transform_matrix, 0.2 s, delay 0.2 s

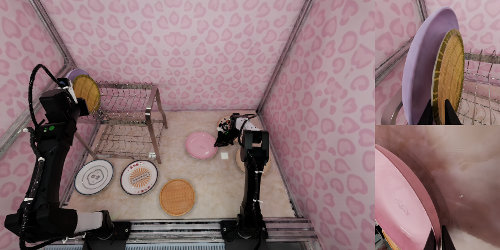R 442 -233 23, -3 57 -82, 2 -82 -57, 6. L 408 406 422, 89 36 -29, 32 -93 -15, 16. Camera -122 -60 890, 64 0 -77, -1 -100 -1
right matrix: 0.999 0.016 -0.034 0.442 0.032 -0.820 0.572 -0.233 -0.019 -0.573 -0.820 0.023; gripper: 0.006
left matrix: 0.321 0.324 0.890 0.408 -0.043 -0.934 0.356 0.406 0.946 -0.152 -0.286 0.422; gripper: 0.016

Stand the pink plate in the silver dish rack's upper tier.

right matrix: 0.999 0.022 -0.024 0.442 0.032 -0.826 0.563 -0.233 -0.008 -0.563 -0.826 0.088; gripper: 0.000
left matrix: 0.334 0.315 0.888 0.383 -0.045 -0.936 0.348 0.396 0.941 -0.156 -0.299 0.426
